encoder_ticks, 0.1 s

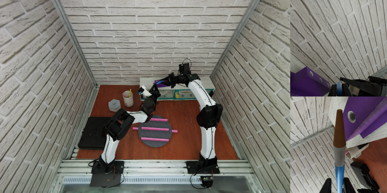R joints 13 127 130 -45 -45 77, 524 -63 266, 36 81 -47, -50 -26 -83, 15. L joints -41 119 70 69 -31 -50, 479 -4 266, 95 -15 28, -31 -44 84, 9. Camera -117 65 879, 63 0 -78, 0 -100 0
2192,3489,3529,1535,1537,2927,15,1581,3406,2849,2828,1699,1476,9

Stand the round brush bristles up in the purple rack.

2194,3490,3524,1541,1538,2928,0,1581,3403,2848,2827,1699,1477,0
